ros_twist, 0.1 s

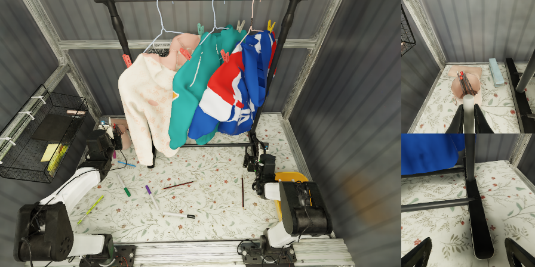R 390 -323 84, 90 -8 -43, -12 -99 -5, 92. L 438 336 223, 92 20 -33, 16 -98 -15, 11. Camera -125 -58 889, 64 0 -77, -2 -100 -1

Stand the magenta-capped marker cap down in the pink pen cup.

right_twist: {linear: {x: 0.000, y: 0.000, z: 0.000}, angular: {x: 0.00, y: 0.00, z: 0.00}}
right_gripper: {position: 0.092}
left_twist: {linear: {x: 0.025, y: 0.007, z: 0.011}, angular: {x: -0.05, y: -0.07, z: 0.01}}
left_gripper: {position: 0.000}
